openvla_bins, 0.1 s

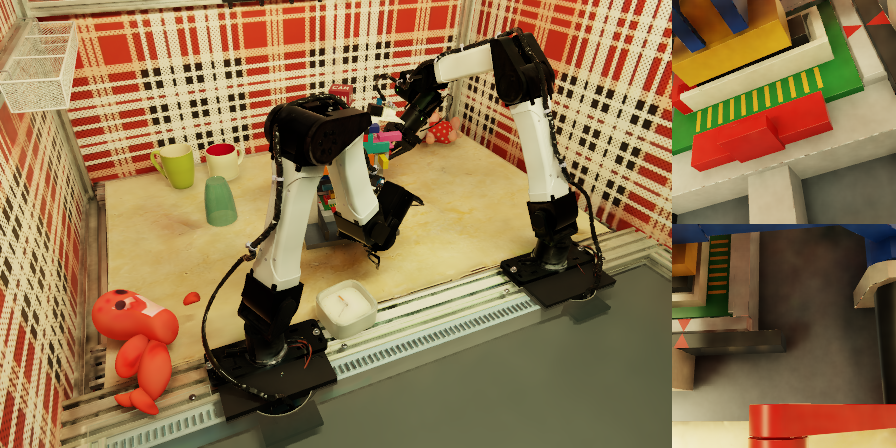R 122 -173 1167, -61 76 23, -25 -46 86, 17. L 35 -3 1055, -28 -13 95, 92 26 30, 23. Camera 640, 0 -82 -58

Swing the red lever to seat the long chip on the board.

128 128 128 128 129 128 7 128 128 128 128 128 128 56
